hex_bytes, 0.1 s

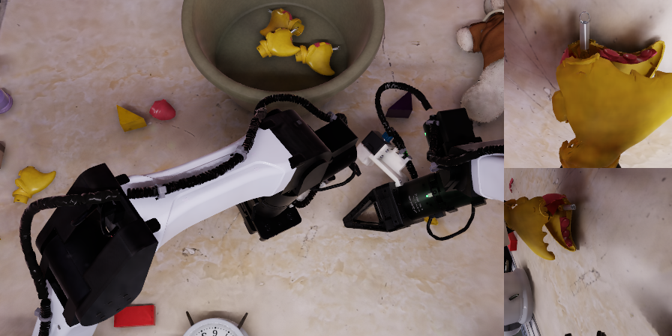R 125 801 248, -81 58 -12, 52 79 32, 16. L -33 785 255, -29 96 5, 45 18 -88, 21. Camera 850, -4 92 39, 100 4 0

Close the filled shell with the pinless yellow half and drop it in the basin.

800800800800800800D518107FD8187F87FC800E2C
